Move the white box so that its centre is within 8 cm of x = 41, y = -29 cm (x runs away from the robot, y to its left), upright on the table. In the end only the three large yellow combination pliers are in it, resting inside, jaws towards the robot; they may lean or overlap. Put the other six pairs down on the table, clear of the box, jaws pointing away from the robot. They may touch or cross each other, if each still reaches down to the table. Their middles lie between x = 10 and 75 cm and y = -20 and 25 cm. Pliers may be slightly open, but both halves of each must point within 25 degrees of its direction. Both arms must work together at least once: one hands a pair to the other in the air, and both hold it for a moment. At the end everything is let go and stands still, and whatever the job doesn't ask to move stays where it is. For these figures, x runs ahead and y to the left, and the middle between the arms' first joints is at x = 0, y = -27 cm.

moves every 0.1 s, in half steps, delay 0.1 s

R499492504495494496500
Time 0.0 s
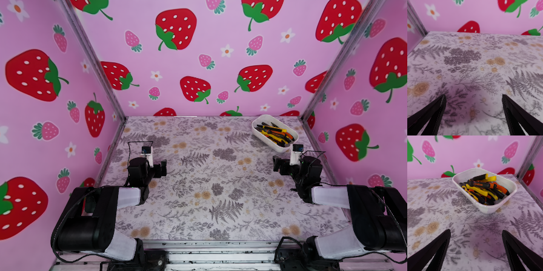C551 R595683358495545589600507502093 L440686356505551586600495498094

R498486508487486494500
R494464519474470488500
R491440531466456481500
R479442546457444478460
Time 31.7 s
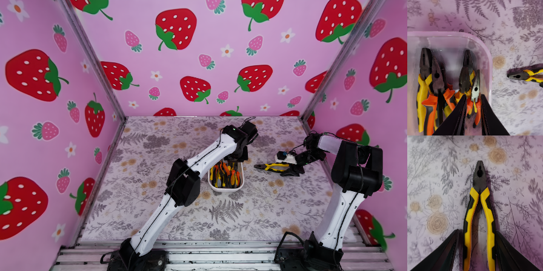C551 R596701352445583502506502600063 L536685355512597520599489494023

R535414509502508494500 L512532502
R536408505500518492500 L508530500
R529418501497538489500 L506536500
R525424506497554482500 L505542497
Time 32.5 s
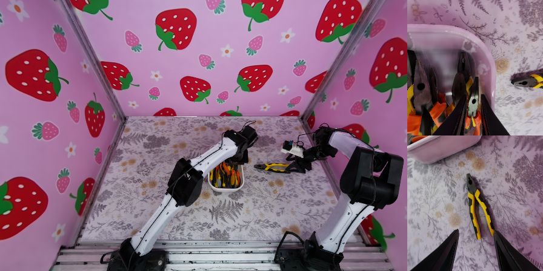C551 R599686350451587510539511591063 L538692356513597520599488494023

R528456532499582475500 L505542497
R530454530500584473500 L506536500
R532452531500586473500 L506534500
R532452531502586473500 L508534500
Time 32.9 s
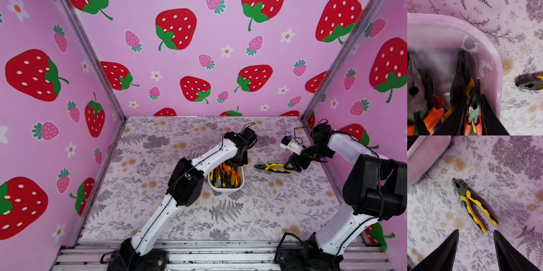C551 R598683350465592517570514570063 L538694356512597520599489494023

R533452529502586473500 L508534500
R534452525502586473500 L506532500
R535454523503576476500 L506532500
R534454525507564479500 L506532500
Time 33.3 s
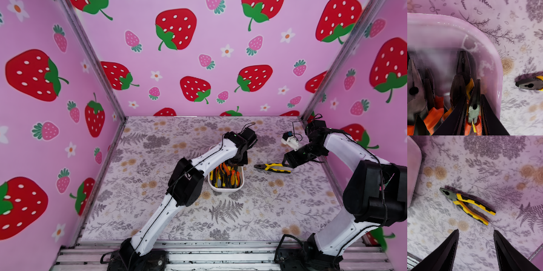C551 R598681350481596519591511539063 L538694356512597520599489494023

R533454527512544483500 L508532500
R532452531517528484500 L508532500
R528454532519516487500 L506532500
R525454533521510488500 L506532500
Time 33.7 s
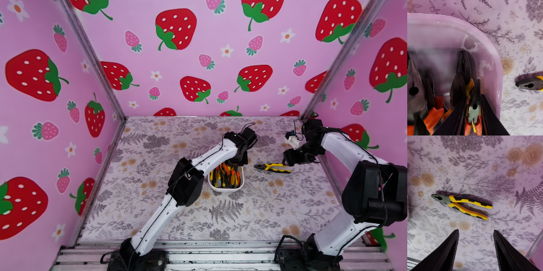C551 R599681349489598517598508520063 L538694356512597520599489494023

R523454534523506488500 L506532500
R521454534523506488500 L506532500
R521454534523504488500 L506532500
R521454534523504488500 L506532500
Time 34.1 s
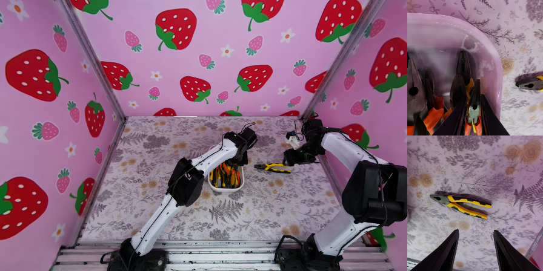C551 R600681349490598516598507518063 L538694356512597520599489494023

R521454534522504490500 L506532500
R521454534522504490500 L506532500
R521454534522504490500 L506532500
R521454534522504490500 L506532500
R521454534522504490500 L506532500
R518458531520502489500 L506532500
R517464526518502491500 L506532500
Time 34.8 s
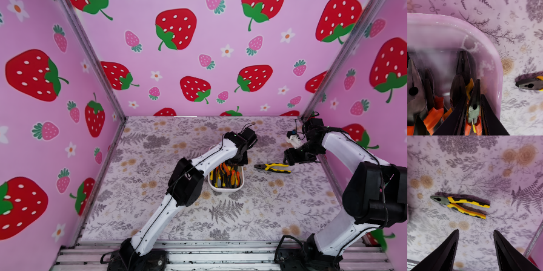C551 R600679350491598518598506518063 L538694356512597520599489494023

R517468526515502492500 L506532500
R515468526517502493500 L506532500
R515468526517502493500 L506532500
R516470524515502492500 L506532500
